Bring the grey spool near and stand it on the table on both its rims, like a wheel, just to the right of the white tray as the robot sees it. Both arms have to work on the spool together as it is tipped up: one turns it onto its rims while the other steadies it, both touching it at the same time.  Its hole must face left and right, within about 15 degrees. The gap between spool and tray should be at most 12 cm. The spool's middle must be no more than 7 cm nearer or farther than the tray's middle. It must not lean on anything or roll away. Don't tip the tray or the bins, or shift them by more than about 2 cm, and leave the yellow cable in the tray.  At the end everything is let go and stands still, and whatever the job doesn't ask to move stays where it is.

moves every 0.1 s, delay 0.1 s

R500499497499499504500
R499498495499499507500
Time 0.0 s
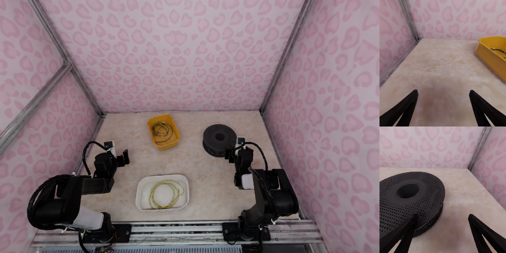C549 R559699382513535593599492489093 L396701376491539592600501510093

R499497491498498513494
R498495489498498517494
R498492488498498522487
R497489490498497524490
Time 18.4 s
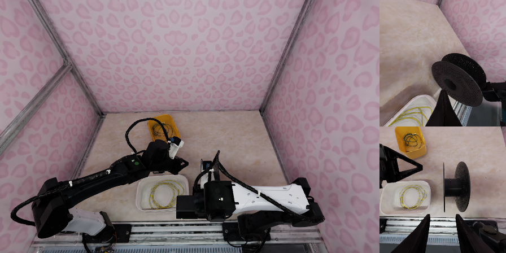C549 R509663311500579562600500501046 L493673339576557530562447442000

R504495507507502496500 L498493500
R503496505505501498500 L498493500
R503497503504501499500 L499493500
R502497503503500499500 L499493500
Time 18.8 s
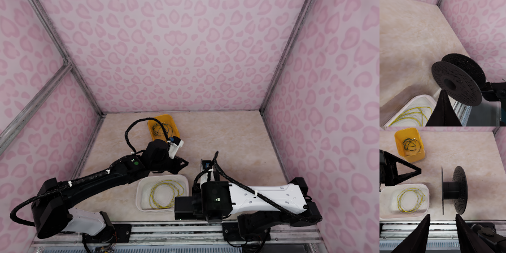C549 R509662312502577564600498500046 L493673339576557529562447442000

R502497503 L498493500
R502498503 L498493500
R502498503 L499493500
R502498503 L499493500
R502498503 L498493500
R502498503 L498493500
R502498503 L499493500
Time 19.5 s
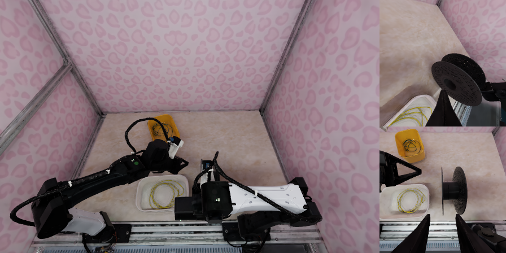C549 R509662313502576565600498500047 L493673339576557529562447442000

R502499502 L499493500
L498493500
L498493500
L498493500
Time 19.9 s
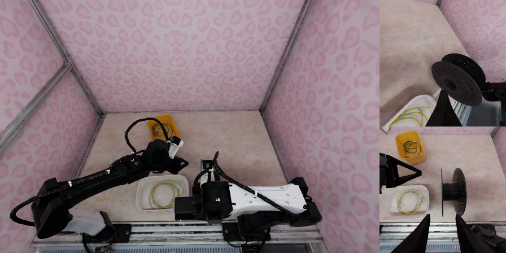C549 R509662313502575566600497500047 L493673339576557529562447442000

L498493500
L498493501
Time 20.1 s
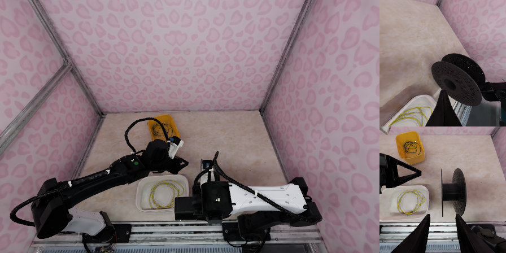C549 R509662313502575566600497500047 L493672339577557529562447442000

done
